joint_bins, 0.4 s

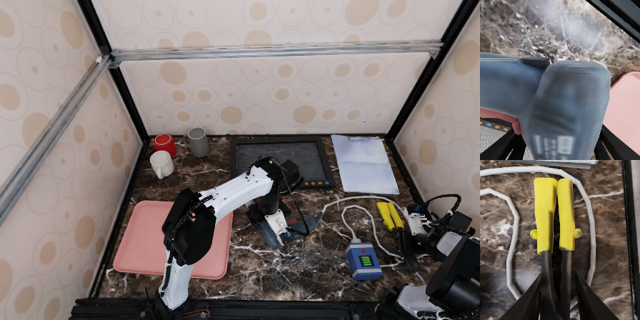R joints -42 76 28 -19 -19 -37, 229 -435 24, 49 0 -87, 0 -100 0, 45. L joints -48 113 98 -77 6 105, 235 24 120, -10 -4 -99, -46 89 1, 77. Camera -143 84 877, 65 3 -76, 2 -100 -3

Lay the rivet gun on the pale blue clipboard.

128 128 127 129 128 130 0 128 128 128 128 128 128 98
